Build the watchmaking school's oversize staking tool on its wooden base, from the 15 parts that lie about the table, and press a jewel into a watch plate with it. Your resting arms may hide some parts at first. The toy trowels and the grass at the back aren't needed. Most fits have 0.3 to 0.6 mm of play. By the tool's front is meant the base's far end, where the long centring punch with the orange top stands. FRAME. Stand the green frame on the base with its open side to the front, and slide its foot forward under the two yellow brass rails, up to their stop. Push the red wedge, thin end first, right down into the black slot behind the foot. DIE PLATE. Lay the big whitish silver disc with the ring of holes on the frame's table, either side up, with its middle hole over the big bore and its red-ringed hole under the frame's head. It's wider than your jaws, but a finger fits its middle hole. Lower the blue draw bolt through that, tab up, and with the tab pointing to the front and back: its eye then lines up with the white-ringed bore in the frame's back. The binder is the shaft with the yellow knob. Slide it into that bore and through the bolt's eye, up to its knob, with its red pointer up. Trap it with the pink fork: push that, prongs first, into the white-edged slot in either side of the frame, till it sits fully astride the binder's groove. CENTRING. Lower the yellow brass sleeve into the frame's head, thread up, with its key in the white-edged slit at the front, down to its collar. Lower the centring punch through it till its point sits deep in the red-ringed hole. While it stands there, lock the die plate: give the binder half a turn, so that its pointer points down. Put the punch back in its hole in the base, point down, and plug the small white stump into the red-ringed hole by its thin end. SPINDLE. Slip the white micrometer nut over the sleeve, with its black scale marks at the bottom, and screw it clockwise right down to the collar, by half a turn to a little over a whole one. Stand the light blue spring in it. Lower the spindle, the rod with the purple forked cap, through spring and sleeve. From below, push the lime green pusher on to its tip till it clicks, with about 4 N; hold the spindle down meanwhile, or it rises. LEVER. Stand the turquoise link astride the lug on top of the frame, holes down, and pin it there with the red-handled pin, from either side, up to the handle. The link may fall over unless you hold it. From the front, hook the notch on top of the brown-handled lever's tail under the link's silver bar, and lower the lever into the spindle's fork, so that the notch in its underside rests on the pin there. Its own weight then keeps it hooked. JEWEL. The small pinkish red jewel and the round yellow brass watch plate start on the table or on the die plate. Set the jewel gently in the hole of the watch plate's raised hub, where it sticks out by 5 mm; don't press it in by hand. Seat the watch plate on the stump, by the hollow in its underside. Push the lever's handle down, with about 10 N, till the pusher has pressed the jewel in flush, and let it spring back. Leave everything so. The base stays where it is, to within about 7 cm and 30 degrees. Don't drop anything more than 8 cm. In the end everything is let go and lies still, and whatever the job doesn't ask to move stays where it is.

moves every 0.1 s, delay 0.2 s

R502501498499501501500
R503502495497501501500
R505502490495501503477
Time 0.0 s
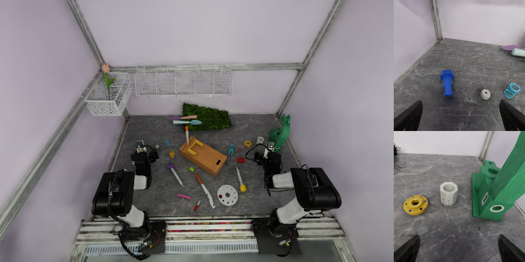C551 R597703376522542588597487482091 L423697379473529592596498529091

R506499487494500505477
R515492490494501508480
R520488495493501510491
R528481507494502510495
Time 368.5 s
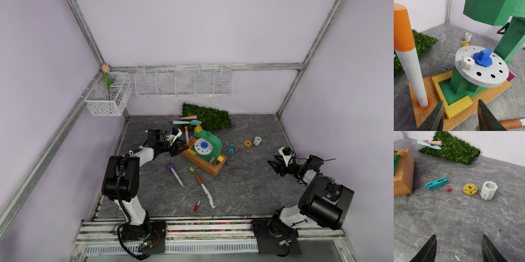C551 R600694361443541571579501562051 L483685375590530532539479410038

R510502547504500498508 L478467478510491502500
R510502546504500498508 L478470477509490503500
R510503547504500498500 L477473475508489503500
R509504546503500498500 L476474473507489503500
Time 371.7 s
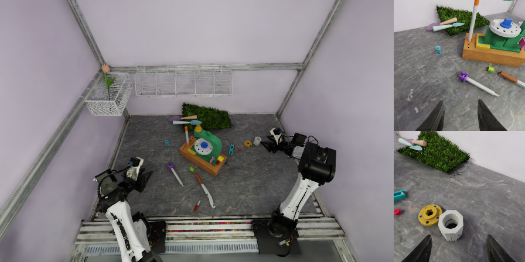C551 R603704398437539568573498569063 L442675335544544579588495454038

L500496502
hold
hold
hold
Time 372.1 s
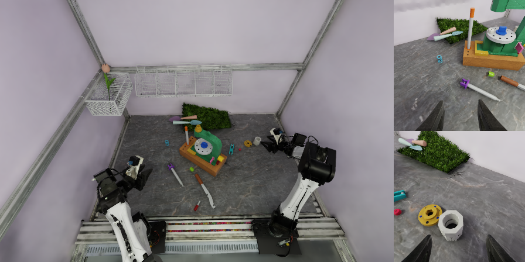C551 R603704398437539568573498569063 L443672335545540580587499451038

hold
R496501499
R493501499500499501500
R491501499 L500501500
R491501499 L501502500
R491501498500499500500
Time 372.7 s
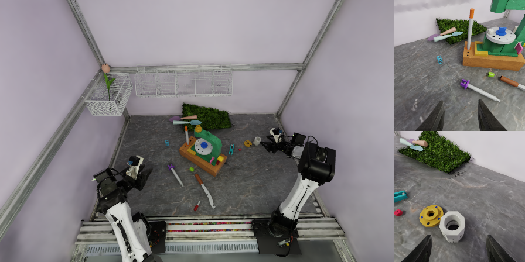C551 R601704398436539567572499569063 L443672336545540580587499451038

R493502497
R496503496 L499502500
R498503496 L499503499
R499503496 L499503499
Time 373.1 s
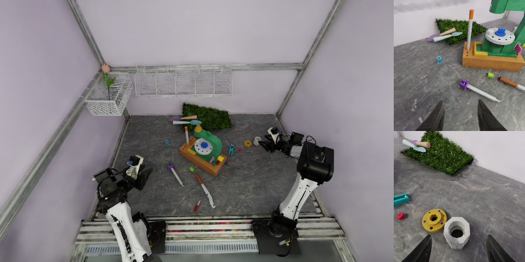C551 R599703399435539566571499570063 L443672336545540580587498451038

R499503496 L499503499
R499503496 L499503500
R499501497 L499503500
L500503500
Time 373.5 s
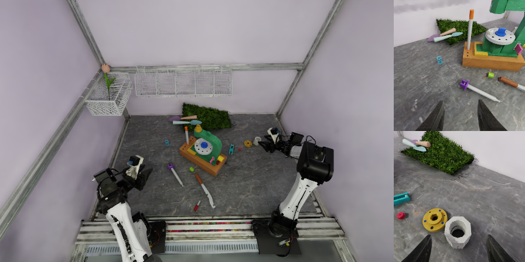C551 R599704398435539566571500570063 L443672336545540580588499452038

R501497500 L500502500
R500496501 L500502499
R500496501 L501502499
R500497500 L501502499
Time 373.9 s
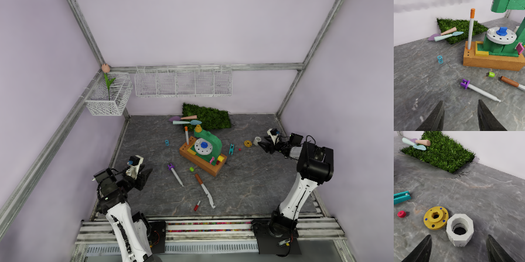C551 R599705398436539566571500570063 L443672336544541580588499452038

R500497500 L501502499
R500497500
R500497500
R500497500
R500497500
R500498500
hold
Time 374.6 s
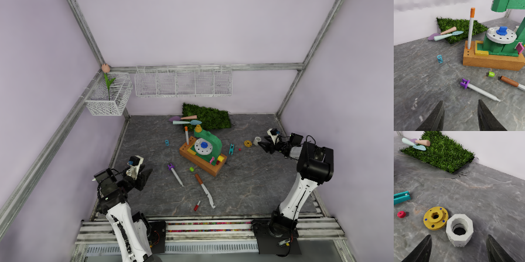C551 R599704398436539566571499570063 L443673335544541580588499452038

hold
hold
R498503505501501500500
R495505511502501499500
R493509514
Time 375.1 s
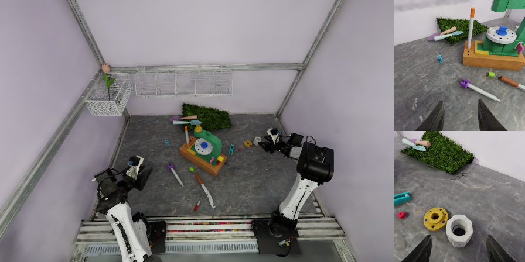C551 R599704398436539566572499570063 L443673335544541580588499452038

R492514513
R496517510
R499520508498502501500
R500519508498502501500
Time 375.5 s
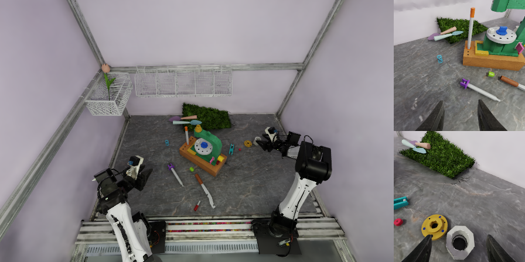C551 R595704401436538567571495570063 L443673335544541580588498452038

R499518508
R498518508
R497518507497500501500
R497518507497500501500
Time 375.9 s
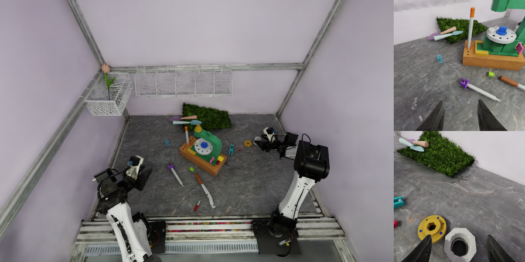C551 R594706402436538567572496570063 L443673335544541580588498452038

R499515506
R501513506
R502510506
R503510506
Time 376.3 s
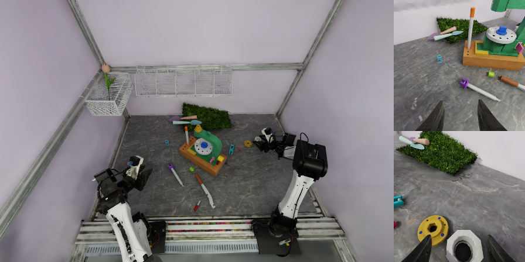C551 R593708402436538566571498570063 L443673335544541580588498452038

R502510505
R502510505
R501509503
R501505502
R501501502
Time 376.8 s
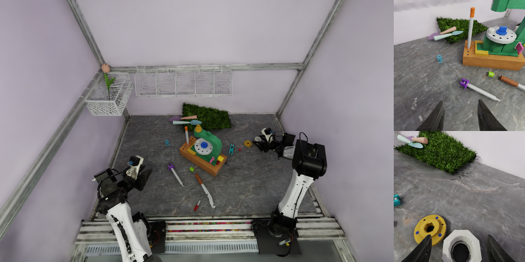C551 R593711403436539566572499570063 L443673335544541580588498452038

hold
hold
hold
hold
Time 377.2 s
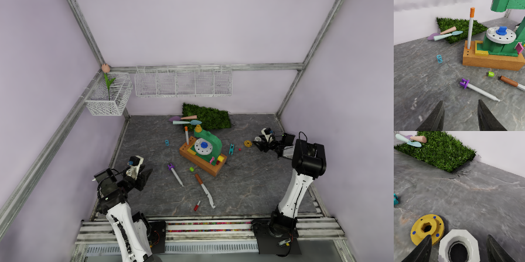C551 R593711404436539567572498570063 L443673335544541580588498452038

hold
R500501499500500500494
R500500499500500500494
R500500499500500500488
R499501499500500500488
R500501499500500500488
